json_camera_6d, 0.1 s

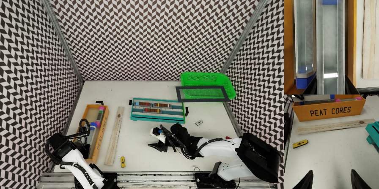R 52 253 796, -86 11 50, 26 -75 61, 56. L -301 290 763, 1 25 97, 100 7 -3, 37. Camera 883, 1 -63 -77
{"right": {"position": [0.052, 0.253, 0.796], "rotation": [-0.442, -0.654, -0.615, 0.260, -0.749, 0.610], "gripper": 0.056}, "left": {"position": [-0.301, 0.290, 0.763], "rotation": [0.075, -0.967, 0.245, 0.997, 0.070, -0.030], "gripper": 0.037}}

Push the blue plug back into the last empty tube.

{"right": {"position": [0.052, 0.253, 0.797], "rotation": [-0.442, -0.654, -0.614, 0.260, -0.749, 0.610], "gripper": 0.056}, "left": {"position": [-0.301, 0.290, 0.763], "rotation": [0.075, -0.967, 0.244, 0.997, 0.070, -0.029], "gripper": 0.025}}
